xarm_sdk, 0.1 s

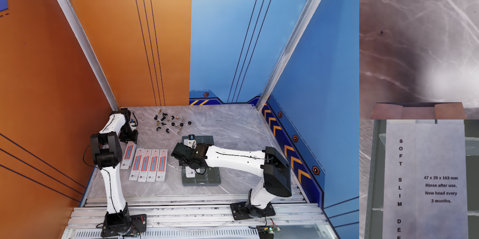R 251 -46 130, 56 -5 -83, -7 -100 1, 94. L 438 314 52, -3 -1 -100, -13 -99 1, 48. Camera -123 35 847, 67 -4 -74, -10 -99 -3
right.set_servo_cartesian([250.9, -46.0, 129.7, 179.3, -34.3, -3.8])
right.set_gripper_position(835)
left.set_servo_cartesian([437.8, 313.5, 52.4, 179.4, 1.8, -7.4])
left.set_gripper_position(425)

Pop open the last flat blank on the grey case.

right.set_servo_cartesian([249.7, -47.8, 128.1, 178.5, -34.0, -3.1])
right.set_gripper_position(842)
left.set_servo_cartesian([429.2, 308.3, 32.5, 179.4, 4.2, -7.5])
left.set_gripper_position(318)
